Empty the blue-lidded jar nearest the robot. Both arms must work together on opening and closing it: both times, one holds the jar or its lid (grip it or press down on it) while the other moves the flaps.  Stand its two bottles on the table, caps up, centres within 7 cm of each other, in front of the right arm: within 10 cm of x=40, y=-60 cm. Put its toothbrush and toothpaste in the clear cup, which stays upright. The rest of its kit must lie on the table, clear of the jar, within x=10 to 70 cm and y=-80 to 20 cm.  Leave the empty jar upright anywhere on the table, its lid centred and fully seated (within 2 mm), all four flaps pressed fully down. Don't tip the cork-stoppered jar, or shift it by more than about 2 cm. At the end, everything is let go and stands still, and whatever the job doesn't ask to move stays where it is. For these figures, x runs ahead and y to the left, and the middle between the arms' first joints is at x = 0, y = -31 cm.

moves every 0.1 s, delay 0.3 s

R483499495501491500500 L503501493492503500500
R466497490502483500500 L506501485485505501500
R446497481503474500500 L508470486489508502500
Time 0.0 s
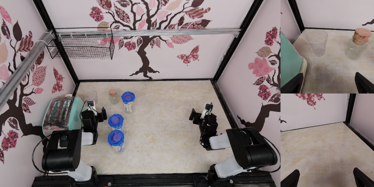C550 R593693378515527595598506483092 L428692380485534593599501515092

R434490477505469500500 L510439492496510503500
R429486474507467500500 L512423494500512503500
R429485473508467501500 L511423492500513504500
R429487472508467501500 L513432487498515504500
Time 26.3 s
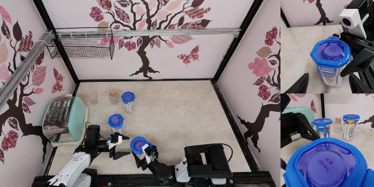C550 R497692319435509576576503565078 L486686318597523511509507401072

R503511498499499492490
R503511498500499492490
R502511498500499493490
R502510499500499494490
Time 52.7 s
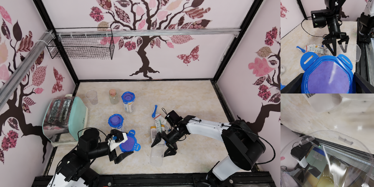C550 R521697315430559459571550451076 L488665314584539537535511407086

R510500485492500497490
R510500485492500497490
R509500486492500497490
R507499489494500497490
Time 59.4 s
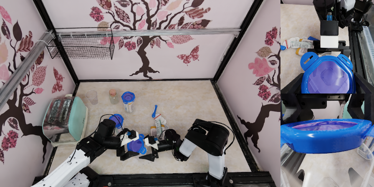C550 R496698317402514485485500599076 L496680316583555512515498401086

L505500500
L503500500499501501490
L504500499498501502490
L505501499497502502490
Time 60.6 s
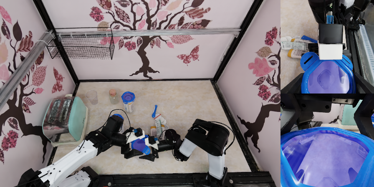C550 R496698318402515485485500599076 L501682317581559503510492401086

L499506497499502509490
L499505497499502508490
L498505497499501506490
L497506497499501505490
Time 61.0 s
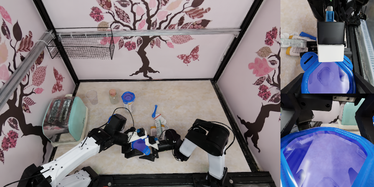C550 R496698318402515486485500599076 L501683317575566501509491401086

L497505497499500504490
L497505497499500504490
L497505497499500504490
L497505497499500504490
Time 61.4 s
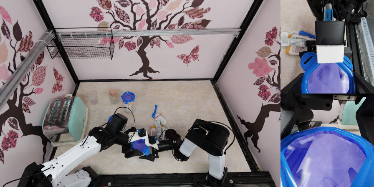C550 R496698318402515486485500599076 L501683317574568500508492401086

L497505497499500504490
L497505497498500503490
L497505497498499503490
L497504497498499503490
L497504497498499502490
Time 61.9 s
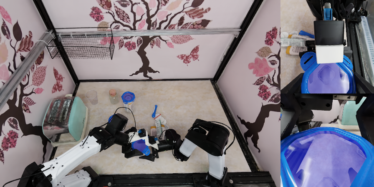C550 R496698318402515486485500599076 L501683317573568501507493400086

L497504497497499502490
L497504497497500502490
L498504498
L498503498
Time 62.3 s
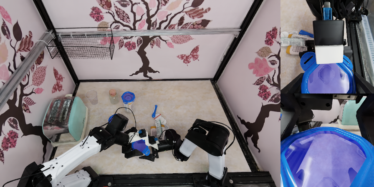C550 R496698318402515485485500599076 L501683317572569501507494400086

L498503499
L498503499
L499503499
L499503498
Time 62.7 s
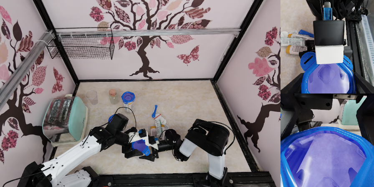C550 R496698318402515485485500599076 L501683317572569500507493400086

L499503498
L499503500501500500490
L499503501502500500490
R499500500500499500516 L500503501503500500490
R499500500500499500516 L500503502505500499490
R500500500500499500512 L499504502505499499490
R502503499 L498503502504499500490
R517503500 L499503502503499501490
R532502502499501498500 L499504502
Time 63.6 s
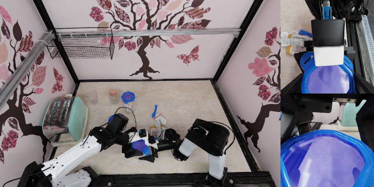C550 R495697318402514485485499599090 L501683317572569501507494400086

R540502503499501497500 L499504503
R543499503500502495500 L498504502
R543498501501501493500 L499503502
R538502498500501492500 L499503502
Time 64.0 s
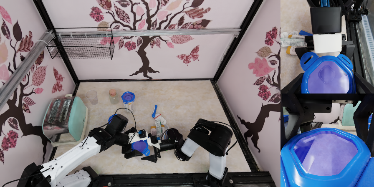C550 R500696318402514485485500599090 L501683316573569501507495400086

R525494496498499493500 L499503502
R513489493495498493500 L499503502
R507489493494498493500 L498503502
R504481496495499494500 L498503502
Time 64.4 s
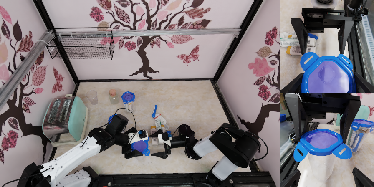C550 R511690321402515490489495599090 L501683316573569501507495400086

R503480498493500494500 L499503502
R503484498493500494500 L499503502
R492497498494500494493 L498503502
R481511498493500494493 L499503502
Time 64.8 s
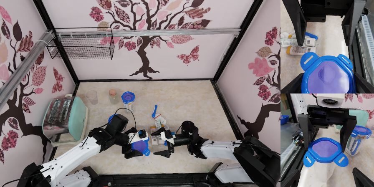C550 R514680320402516489488494599090 L501683316573569501507495400086

R480522499493501494493 L499503502
R484522503496503496500 L499503502
R491518508499504498500 L498503502
R495517508501504500500 L498503502
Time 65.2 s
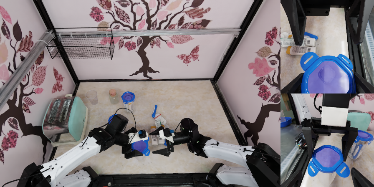C550 R511676318403518486485498599083 L501683316573569501507495400086

R498521507501503500500 L499503502
R500525504 L499503502
R501523503499502498500 L498503502
R502518501498502497500 L499503502
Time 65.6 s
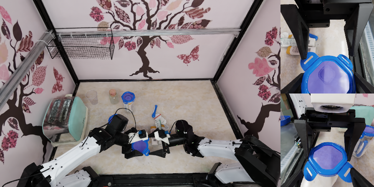C550 R508681318403520486486499599081 L501683316573569501507495400086

R500513501498502497484 L499503502
R498511501498502498484 L498503502
R496512500498502498481 L498503502
R494512500498502498490 L499503502
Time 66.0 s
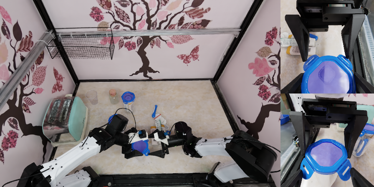C550 R507684319403519487486498599078 L501683316573569501507495400086

R493511500498502498479 L499503502
R493511500498501498483 L499503502
R494511500498501497484 L500503502
R494511500498501497488 L501503503
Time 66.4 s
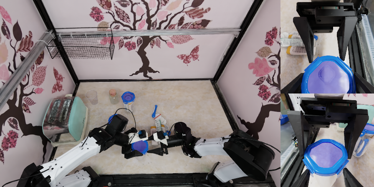C550 R507685319403519487486499599057 L501683316572569502507495400086

R495511499498501497491 L503503502
R495512499498501497493 L504501501501502498490
R495512498498501497515 L504501501501502498490
R495512498498500497515 L504501501501502498490
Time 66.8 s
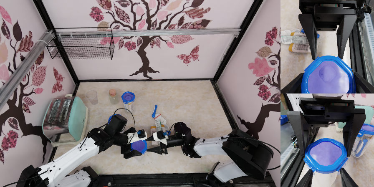C550 R506684319402518488487498599048 L500683317571570504509496401086

R496511498498500497510 L504500501502502498490
R498510500498501497500 L503501501
R499508500498500497500 L503501501
R499508500498500497500 L503502501
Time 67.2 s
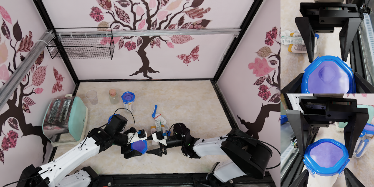C550 R505685319402519488488498599061 L500683317572570503509496400086

R501509500498500497500 L503502501
R504511500498500497500 L503502501
R506512500498500497500 L503502501
R508514500498500497508 L503502501
R510515500498500497508 L503502501
R511515499498500498505 L502502501
R510511500 L501503501
R508507501 L500503501
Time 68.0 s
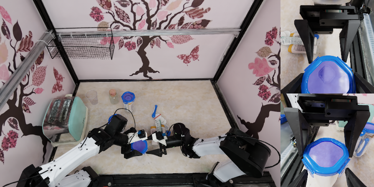C550 R505686319403519488488499599066 L500683317572569503508496400086

R505503501 L500503501
R505502501 L500503501
R505502500 L500503501
R505503501 L500503501
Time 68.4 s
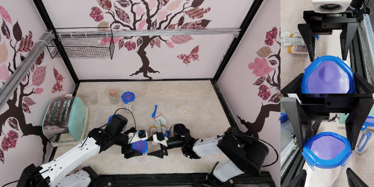C550 R507689318403521488488501599069 L501683317572569503508496400086

R504503500 L500503501
R502501500 L500503501
L500503501
L500503501
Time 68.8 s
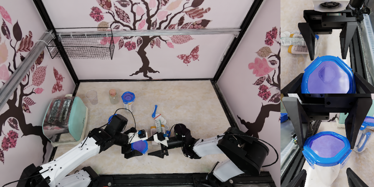C550 R508689319403521488488501599069 L501683317572569503508496400086

L500503501
L500502500
L500500499
L500500499500500500514
L500500499500500500507
L500500499500500500505
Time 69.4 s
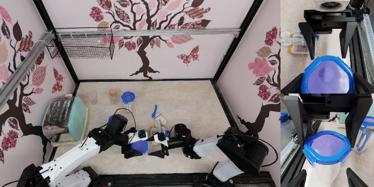C550 R508689318403520488487500599069 L501683317572569503508496400086

L502494501
L503493502503501498500
L503493502503501497500
R498511500500501501517 L503492502502501497500
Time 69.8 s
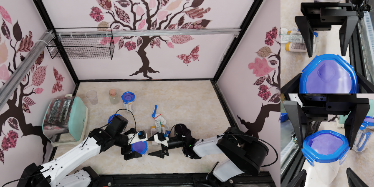C550 R508689318403520488487500599069 L500685316570571502508495400091

R497521501500501503517 L503493502502500497500
R484526500499502505515 L503487502502500497500
R471520500501502508506 L503481502502500498500
R472500502504502510500 L503482502502501498500
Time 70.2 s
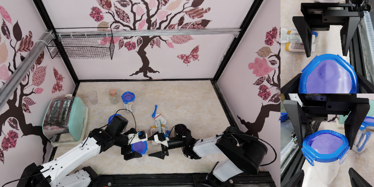C550 R508691318403520488487501599081 L500685316570571502508495400091

R469485506506503510500 L501479503502500497500
R469479509506504509500 L497478503502500497500
R475485507504503506500 L487479503502499497500
R485494504501502503500 L480479503503499496500
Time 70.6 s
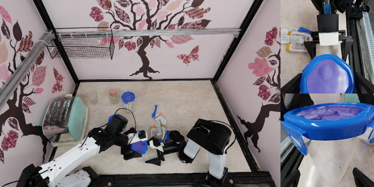C550 R503703316403520486486505599091 L500683316570571502508494400091

R494500504499503501500 L483484502502500496500
R496501504499503500487 L486490498501502496500
R496500503499502500487 L489494497501503496500
R496500503499502500492 L488496498501503496500
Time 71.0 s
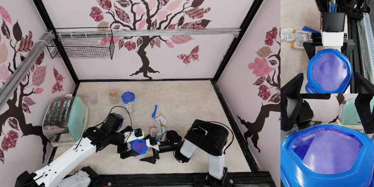C550 R497698317402514487487499599091 L495680317570571505511496401091

R496500502 L490497497501503497500
R497500501 L491499495500503497500
L492500495500503497500
L492500496500502497500
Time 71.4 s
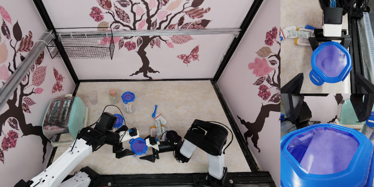C550 R497698318402514489489500599078 L490679317571570506512497401091

L495499496500502497500
R500500500501500500486 L498499497500502497500
R500500500501500500486 L500498497499502497500
R500500500501499500489 L501497498499502497500
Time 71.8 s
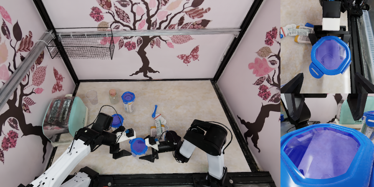C550 R496699318402515489489501599078 L487680316571570506511497401091

R500500500500499500489 L501497499499501497500
R500502500500499500489 L501497499
R500504500 L501497500
R500504500 L501498500
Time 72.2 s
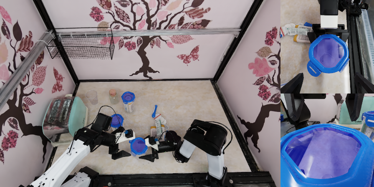C550 R496699318402514489489501599075 L486680316572570505510497401091

R501504500
R502504499
R502504499
R502504499
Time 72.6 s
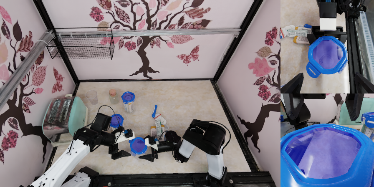C550 R496698318401513489489500599075 L487679315573568504509496401091

R502504499
R502504499
R502504499
R501504499
R501504498
R501504498
R501504499
R501504499
R501503499
R501503498
R501504499
R501504499
R501503499
R501503498
R501503499
R501503499
R501503499
R501503498
R501503499
R501503499
R501503499 L500502499501497501489
R501503499 L500504498501493501489
R501502499 L500511498501493500493
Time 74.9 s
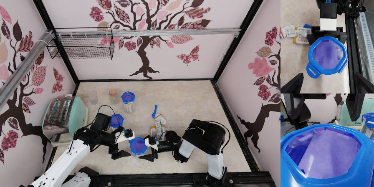C550 R496698318401513489489499599075 L487679315573568504509496401091

R501502499 L501519498500495500500
R501502499 L501525501499497501500
L501526502
L502518503
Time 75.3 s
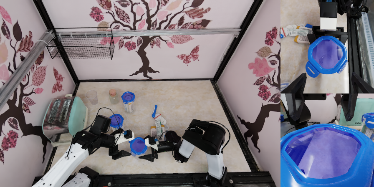C550 R496698318401513489489499599075 L486680315573568508513497401080

L502510503
L504505502502499500485
L505504501501499500485
L507505500500500500483
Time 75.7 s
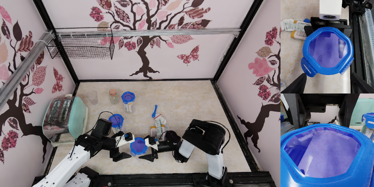C550 R496698318401513489489499599075 L486686315573568508515495401080

L508504500500500500490
L509505501501500500479
L508505502501499500484
L507504504502499499490
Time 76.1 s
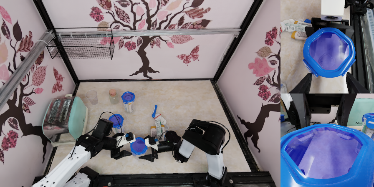C550 R496698318402513489488499599075 L487687315573568508515496401059

R498501501 L507502503
R498502501 L507502503502501498500
R498502500 L507501503502501498500
R498501500 L507501503503501498519
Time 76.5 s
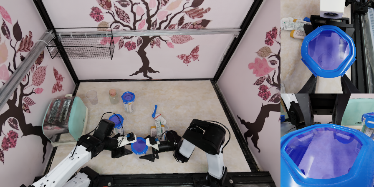C550 R497698318402513488488500599075 L488688315571570508517495402043

R498501500 L507500503503501498519
R498502500 L506501502503501498511
R498502501 L503501501
R498501501
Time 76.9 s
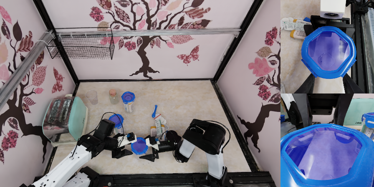C550 R497698318402513488488500599075 L489688315572569508516495401056

R498501501
R498502500 L493498500501500496506
R498502500 L486496499502500492506
R498501501 L487496497501500492500
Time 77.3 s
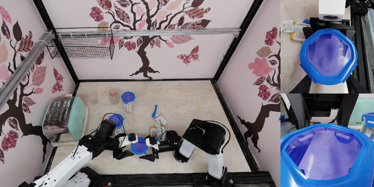C550 R497698318402513488488499599075 L490689315572568508515496401061

R498501501 L488495493501503489500
R498501501 L491495489500505488500
R498502501 L491497489499504489500
R498502501 L494494487500505486500
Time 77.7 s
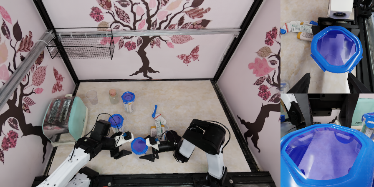C550 R497698318402513488488499599075 L486687317576564514519499402067

R498501501 L495492486500506483500
R498501501 L493491487501505480500
R498501501 L494489487501506478500
R498501501 L498489487501506482500
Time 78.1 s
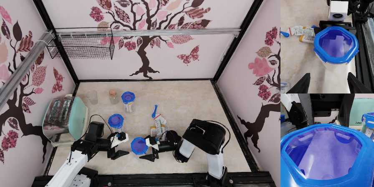C550 R497698318402513488488499599075 L483687317582555516520499402067

R498501501 L502490487500506487500
R498502501 L504493488499506492500
R498501501 L503495490498504495500
R498501501 L502497491497503496500
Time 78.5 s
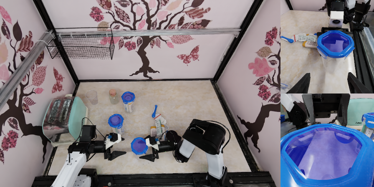C550 R497698318402513488488499599075 L480685317590540517519500402067

R498502501 L501497492497502497500
R498501501 L501498494497501497500
R498501501 L500499496498500498500
R498501501
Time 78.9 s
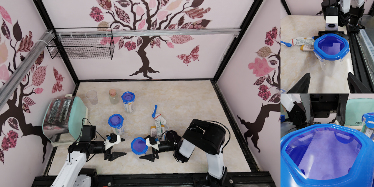C550 R497698318402513488488499599075 L481684315592537515516500401067

R498501501
R498502501
R498501501
R498501501
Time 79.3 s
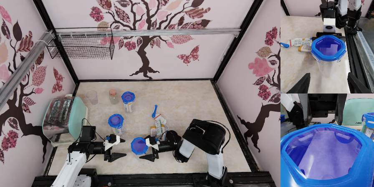C550 R497698318402513488488499599075 L481683314593535513515498401067

R498501501
R498501501
R499499500500502500514
R499496500501502501513
R499495501501502501514
R495482506506502506505
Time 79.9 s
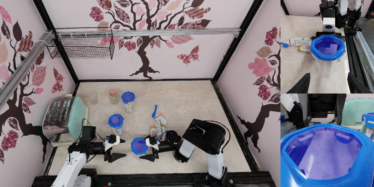C550 R497699318402513488488500599076 L481683314593535513515497401067

R499476508507503508500
R503472509508505509500
R513468510508507510500
R519462513510509511500
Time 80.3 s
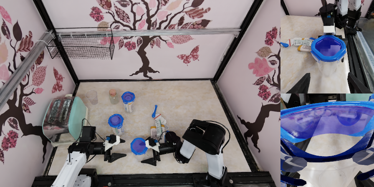C550 R499705316403522487488508599091 L481683314593535513515497401067

R529480517503514502500
R535500518497518492500
R537500516494521487500
R536492514495523484500
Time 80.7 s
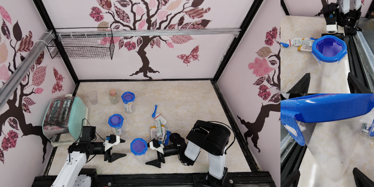C550 R506706314404525490493512599091 L481683314593535513515497401067

R531477520498524487492
R529475527498526487492
R529484533494528485491
R526486538492529484495
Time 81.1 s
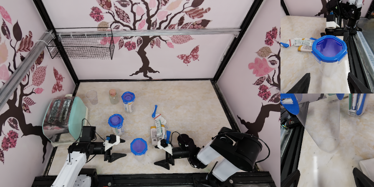C550 R520707315408540503512519597089 L481683314593535513515497401067

R521483544492529485493
R518480547492529486495
R515480548492529486492
R511481549492529486495
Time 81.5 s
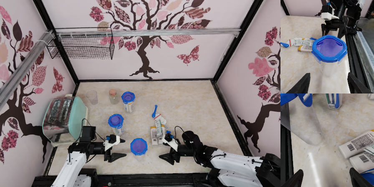C550 R529703321420556519537522590079 L481683314593535513515497401067

R507483549491529486493
R504483550491529487495
R502482550492529487495
R500482550492529488500
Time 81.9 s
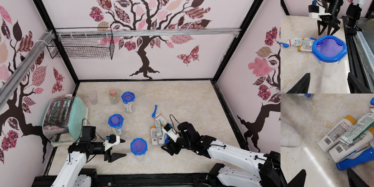C550 R534703330440576526562524574070 L481683314593535513515497401067

R498483549491529488500
R497485549491529487500
R493485550491528488500
R491486551492527489500
